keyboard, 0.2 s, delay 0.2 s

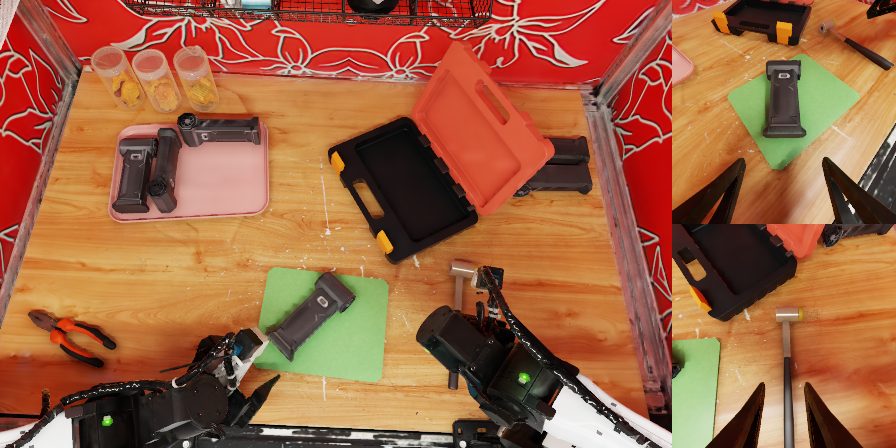R 217 766 181, 10 79 60, 98 1 -18, 41. L -114 785 119, 54 65 54, 70 0 -71, 82. Camera 852, 1 91 41, 100 -2 0

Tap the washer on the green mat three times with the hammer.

R> d1 x1
